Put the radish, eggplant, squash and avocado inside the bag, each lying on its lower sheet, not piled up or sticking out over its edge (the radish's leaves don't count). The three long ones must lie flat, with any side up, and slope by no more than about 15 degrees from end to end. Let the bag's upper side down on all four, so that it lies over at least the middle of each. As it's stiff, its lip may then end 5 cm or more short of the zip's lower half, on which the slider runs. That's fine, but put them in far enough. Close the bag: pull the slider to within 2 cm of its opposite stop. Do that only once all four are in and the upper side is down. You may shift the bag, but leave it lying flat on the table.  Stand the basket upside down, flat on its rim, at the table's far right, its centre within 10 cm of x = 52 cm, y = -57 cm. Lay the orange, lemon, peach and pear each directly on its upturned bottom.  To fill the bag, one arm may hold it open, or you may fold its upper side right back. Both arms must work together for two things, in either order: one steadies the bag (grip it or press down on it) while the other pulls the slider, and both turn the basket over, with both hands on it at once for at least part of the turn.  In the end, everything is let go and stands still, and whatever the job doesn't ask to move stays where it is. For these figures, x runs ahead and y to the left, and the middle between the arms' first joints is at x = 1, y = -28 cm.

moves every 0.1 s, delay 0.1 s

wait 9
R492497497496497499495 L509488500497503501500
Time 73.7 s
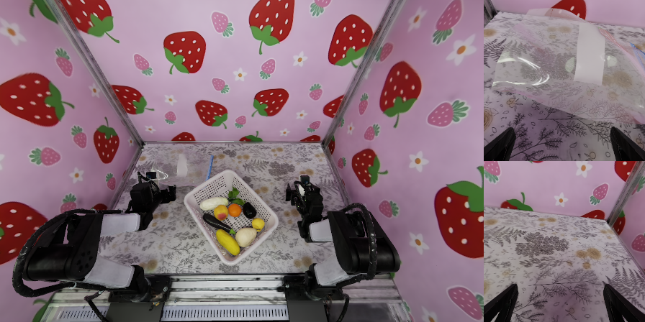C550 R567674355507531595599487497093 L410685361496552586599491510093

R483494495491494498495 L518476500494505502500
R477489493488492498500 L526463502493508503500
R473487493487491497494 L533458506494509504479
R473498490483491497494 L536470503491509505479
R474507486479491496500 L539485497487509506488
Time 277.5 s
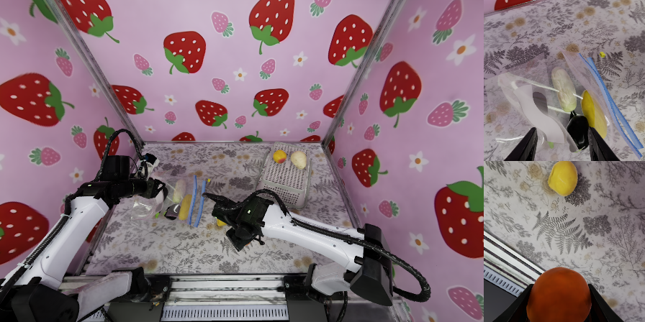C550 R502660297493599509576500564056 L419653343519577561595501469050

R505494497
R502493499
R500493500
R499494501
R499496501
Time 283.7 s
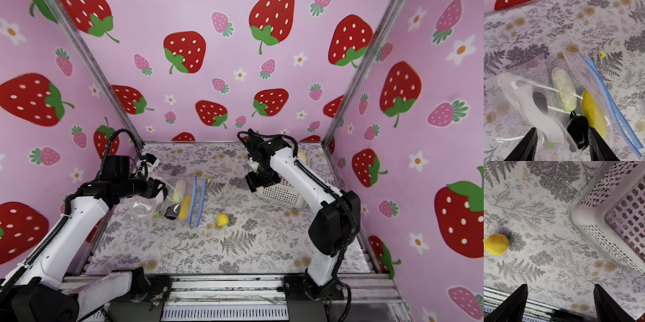C550 R518654340496600507593501537072 L419653343519577561595501469050

R464512483503504500500
R464515483502504500500
R465518484502504500500
R465522485502504499500
R465527485501504498500
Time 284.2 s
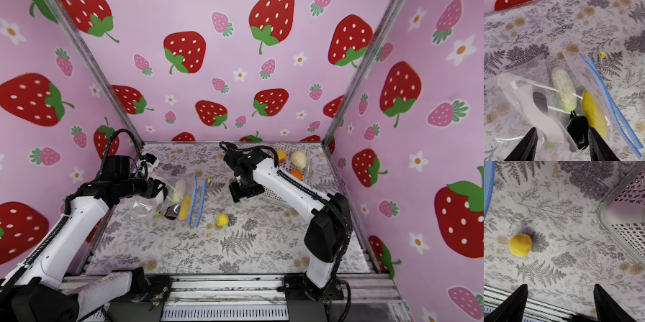C550 R503657332494599509593502537072 L419653343519577561595501469050

R464529485500504498500
R466529486500504498500
R476522491501504498500
R480519493501504498500
R483516495502503498500
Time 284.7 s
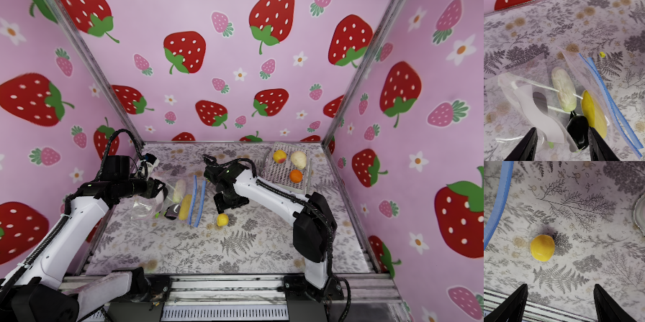C550 R490665325495600508593502536072 L419653343519577561595501469050

R483516495501502498500
R484514495
R486511497
R488508499502502499500
R488507499502502499500
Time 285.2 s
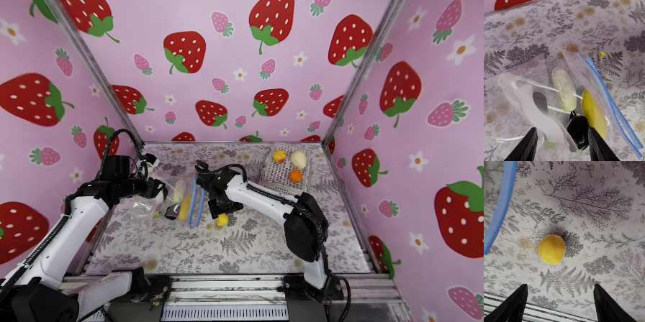C550 R485669322496600508594501535072 L419653343519577561595501469050

R489508499
R489509498
R490509498
R492507500
R494505501
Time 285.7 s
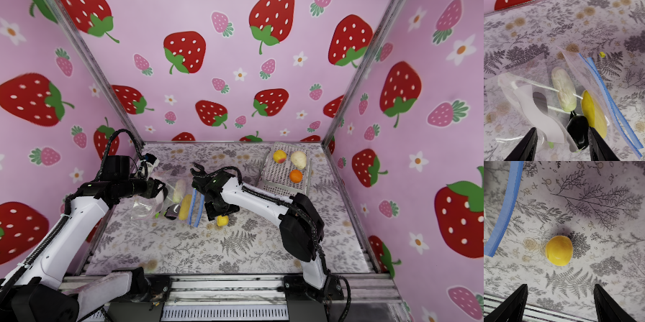C550 R482670321496600508594501534072 L419653343519577561595501469050

R496505502
R497505502
R497505502
R497505502
R497504502
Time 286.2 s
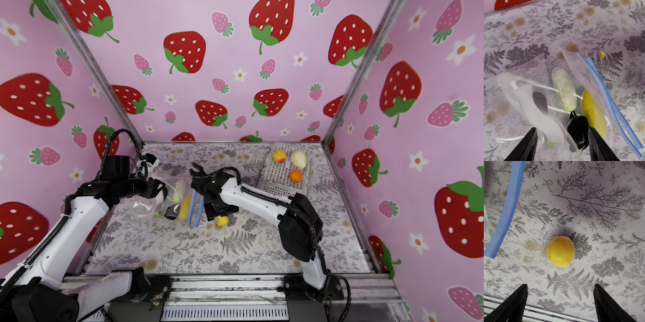C550 R481671321496600508594501534072 L419653343519577561595501469050

R498502501
hold
hold
hold
R499515501
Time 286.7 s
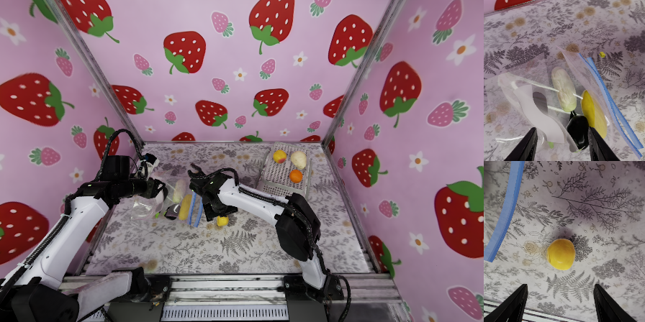C550 R481672321497600509594499534072 L419653343519577561595501469050

R498529503
R499543503
R501551503
R500552504
R499540505
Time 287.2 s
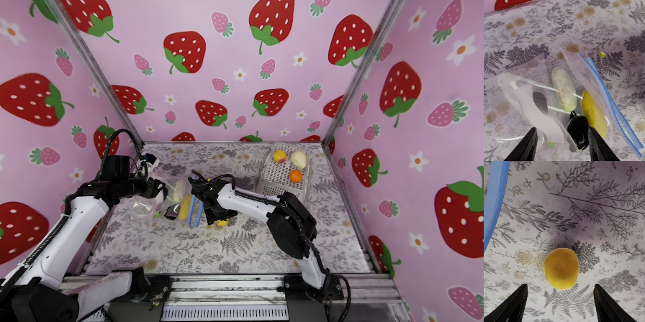C550 R480683322498600509594499534072 L419653343519577561595501469050

R498530505
R499517504501499502495
R501510503501499502495
R504508501500499500490
R505506500499499499490
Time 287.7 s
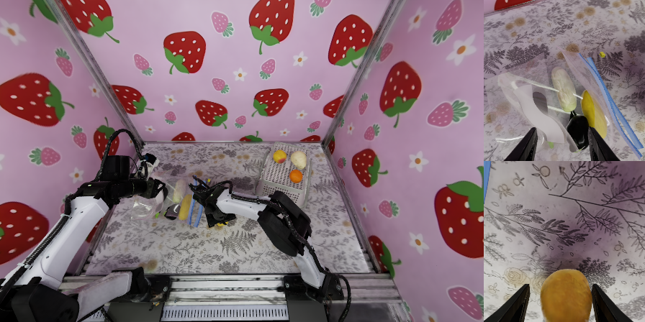C550 R479692323496599510594500534066 L419653343519577561595501469050

R505505499499499499490
R506505499499499499490
R506482497499499499490
R506458496499500499490
R505435496499500499490
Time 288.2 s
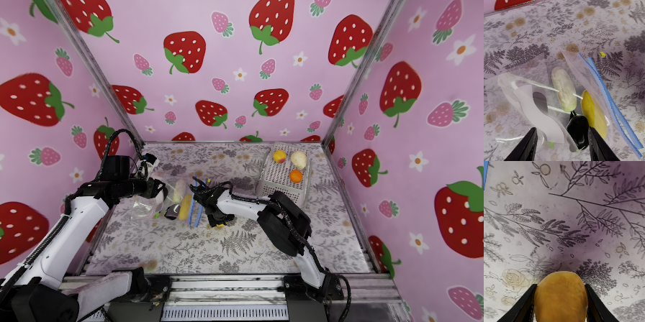C550 R479692323497599510594499534050 L419653343519577561595501469050

R502417498500500501490
R503408498501500502490
R508410494500500501495
R513438491498500498495
R515464489498500497495
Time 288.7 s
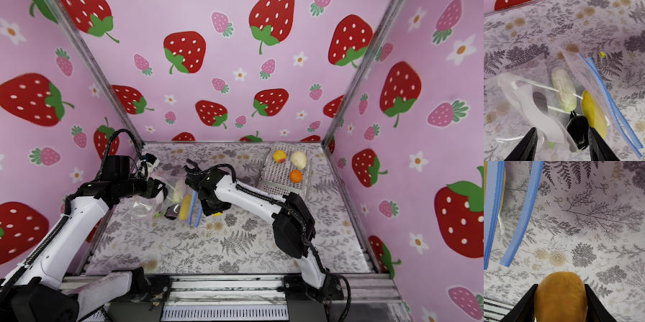C550 R476666325494599512594502535048 L419653343519577561595501469050

R516484489497500496505
R512488492498501498500
R508488495
R505487496
R503487497
